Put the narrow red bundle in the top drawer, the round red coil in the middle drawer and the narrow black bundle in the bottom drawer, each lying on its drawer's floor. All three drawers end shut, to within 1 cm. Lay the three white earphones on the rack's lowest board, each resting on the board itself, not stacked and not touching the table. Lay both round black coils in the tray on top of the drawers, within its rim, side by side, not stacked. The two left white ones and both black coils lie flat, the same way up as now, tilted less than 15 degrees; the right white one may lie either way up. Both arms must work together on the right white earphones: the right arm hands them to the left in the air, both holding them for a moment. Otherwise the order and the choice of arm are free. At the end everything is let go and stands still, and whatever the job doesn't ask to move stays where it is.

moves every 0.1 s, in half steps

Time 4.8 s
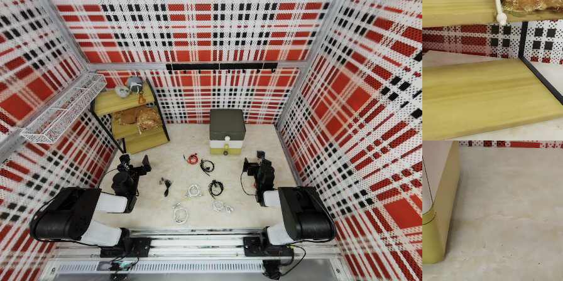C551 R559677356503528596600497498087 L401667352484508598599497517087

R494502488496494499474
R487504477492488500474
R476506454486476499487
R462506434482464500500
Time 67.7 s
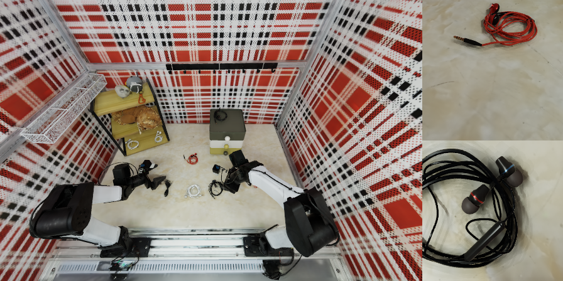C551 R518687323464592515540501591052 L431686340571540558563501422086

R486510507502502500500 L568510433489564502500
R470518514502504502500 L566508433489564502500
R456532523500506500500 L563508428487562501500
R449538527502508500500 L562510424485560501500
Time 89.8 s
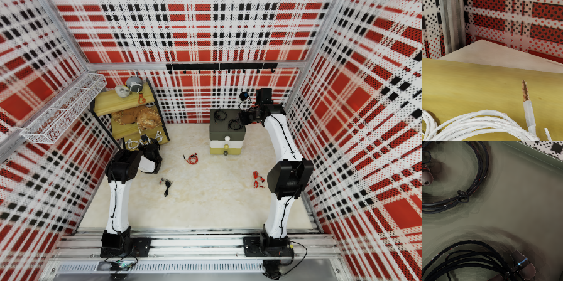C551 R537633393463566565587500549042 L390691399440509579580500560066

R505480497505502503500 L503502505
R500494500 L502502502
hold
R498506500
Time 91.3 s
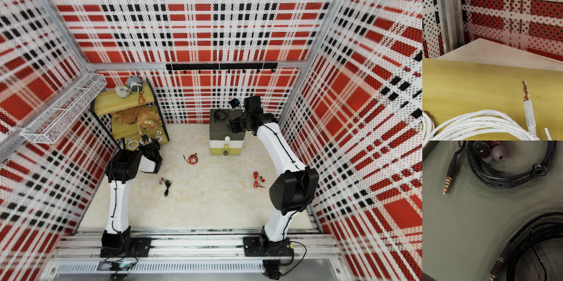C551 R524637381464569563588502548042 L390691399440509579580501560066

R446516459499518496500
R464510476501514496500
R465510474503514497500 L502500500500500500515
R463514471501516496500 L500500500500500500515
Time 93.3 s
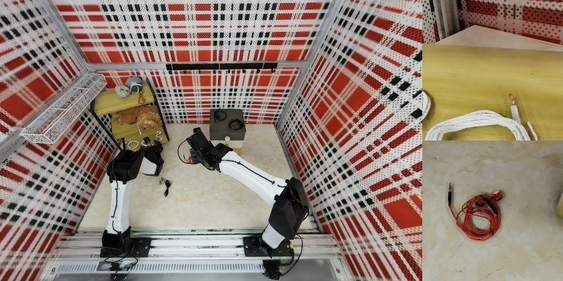C551 R484651347476574563595503532042 L393694396442512580581503558079

R453568463492518488500 L519466459504494499500
R463558471494512488500 L515464469504494499500
R467548472496514489500 L516460465501494494500
R467540474498518491500 L517456459498494491500
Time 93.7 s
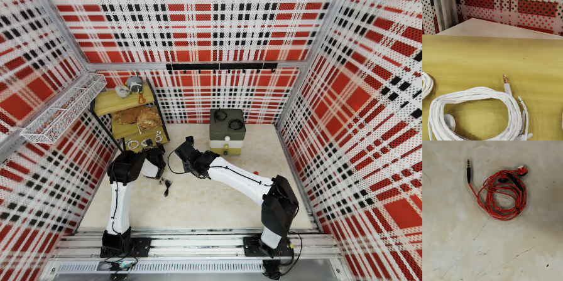C551 R476658340479577561596503529042 L397694391442514580581505558080

R456548466498518489500 L522452449494494488500
R463542471498512489500 L512454464500494492500
R467544472498514489500 L499464459494498488461
R467542474500516490500 L481474449487504487461
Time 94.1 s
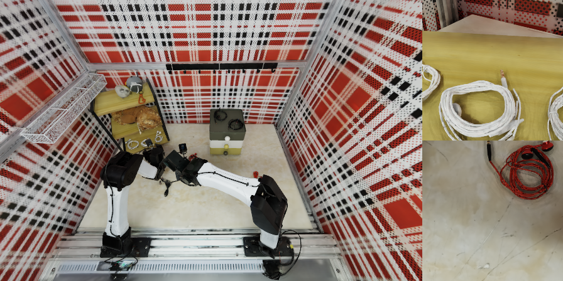C551 R468663334482578559597503526042 L401690385444520580582504557051

R454546467500518490500 L471472436481508483479
R466542470500512490500 L476466460490506488500
R470546471498514489500 L469472462490510488500
R471546473498516489500 L465486457486516489500
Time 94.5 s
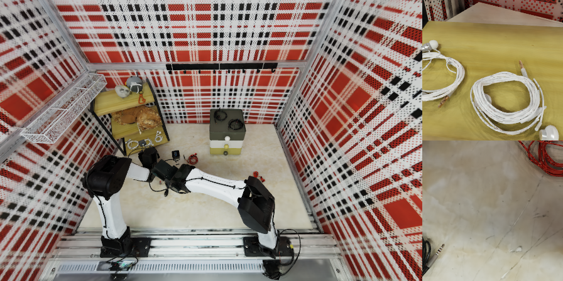C551 R460668328484580558597504522042 L397687378449528581585503553041

R458552466499516487500 L450488442480520487500
R470548469501512488500 L464478461490516490500
R473552465501512486500 L473474465490520490500
R474552470501514486500 L474484459486524491500
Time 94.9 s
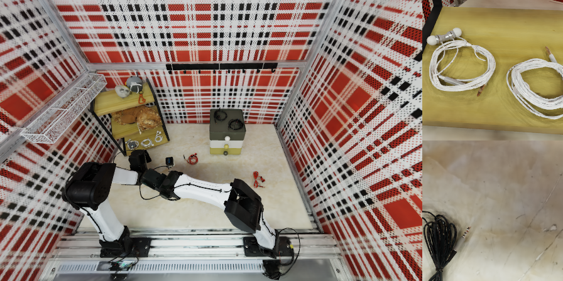C551 R452674322486582556598504518042 L389685371456537582588501547041

R462554467501514488500 L465486447481526492500
R474550472501512486500 L470482459487520493500
R484548472501510486500 L485486466487522495500
R490542479503512486500 L493494468487522495500
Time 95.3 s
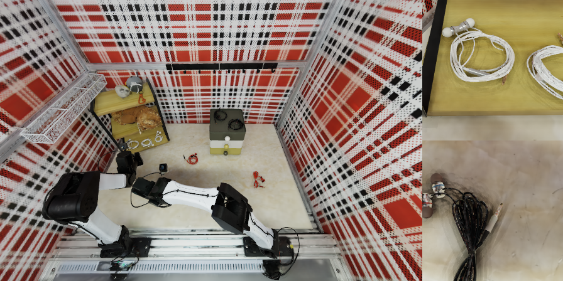C551 R445679316488583555599505515042 L383683366465544583592500539041

R487538483503510486500 L486496462486518497500
R489540483504508484500 L485490466488516497500
R495540485504506484500 L490490471490514498500
R505536489505506485500 L495492476494512499500
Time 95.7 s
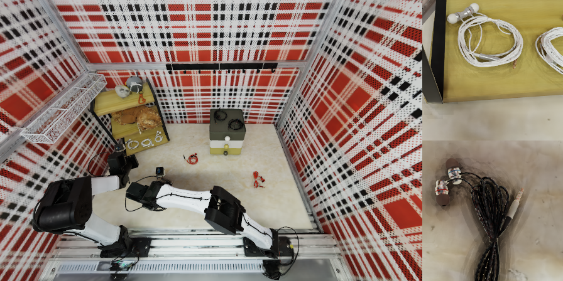C551 R441682313489584554599505512042 L380682362471549582594500534041

R506532491505506485500 L497490479496510499500
R503530495505504485500 L496490481496508499500
R501530494505504485500 L492486480498506502500
R502532492506504483500 L492484480498506502500
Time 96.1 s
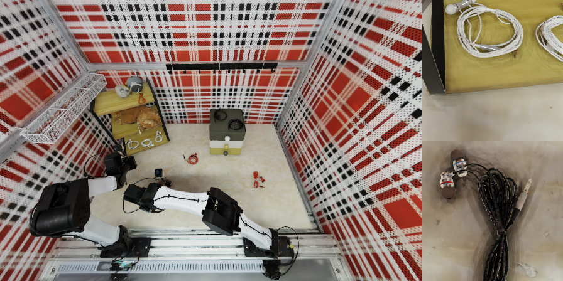C551 R439683312490584553599506510042 L379683360474552581595500531041

R504534491506504483500 L490484479498506502500
R508530494506502483500 L494484482
R513528497506502483500 L497484487
R516524502507502485500 L500486492
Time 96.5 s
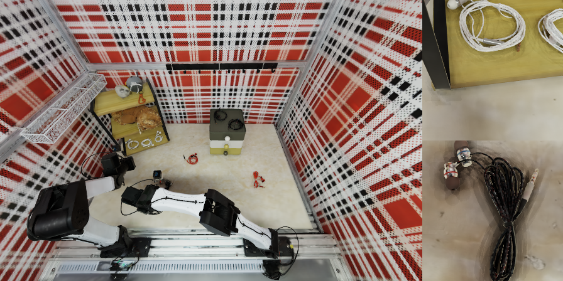C551 R438684310491585553599505510042 L378683359476554581596500529041

R514522503507502485500 L497484493
R514524503507502485500 L497482493
R514524503507502485500 L495482493
R512522503507500487500 L497484493
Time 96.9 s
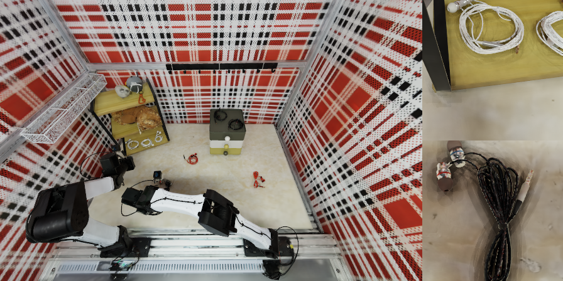C551 R439686310494584554600502509042 L378681358476553581596500528041

R510512502504500491500 L497492495
R506502501 L499502496
R503498503 L500504498
hold
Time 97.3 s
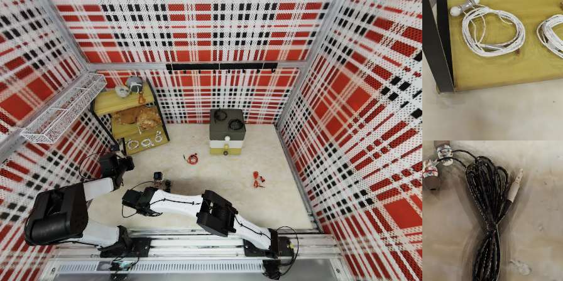C551 R440687311497583555600498509042 L378681358476553581596500528041

hold
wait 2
R497508505504506501500
R497514514508512502500
R495528521512520501500
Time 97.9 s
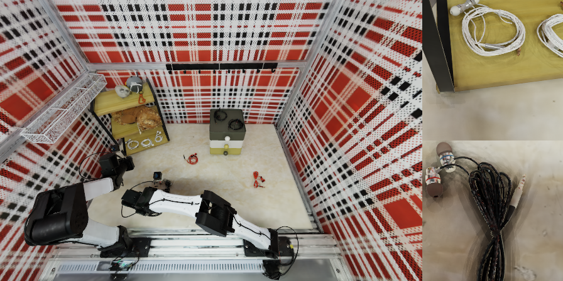C551 R439688312498582557600499506042 L378681358476553581596500528041

R498536528516526500500
R500540527515524499500
R507536522513520499500
R511524515508514500500
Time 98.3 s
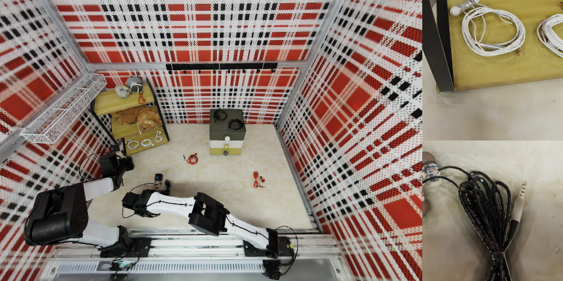C551 R438695315504578562600497496042 L378681358476553581596500528041

R508516512506510501500
R504512511503508503500
R504518511504506501500
R502518509
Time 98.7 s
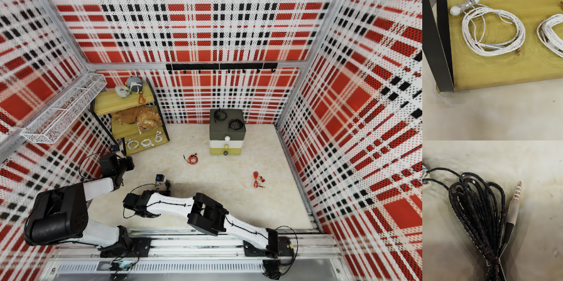C551 R439697316506577563600497494042 L378681358476553581596500528041

R502518509
R502518511
R502520511
R504518509
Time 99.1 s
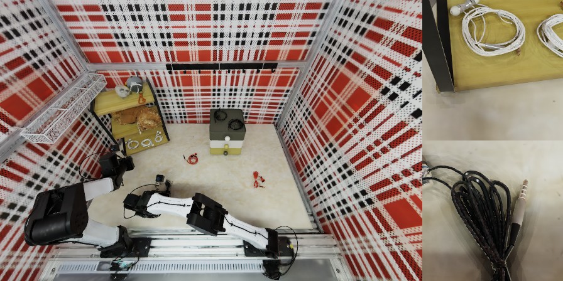C551 R438698316505577564600498494042 L378681358476553581596500528041

R508518508
R510516508
R511516507
R511514507
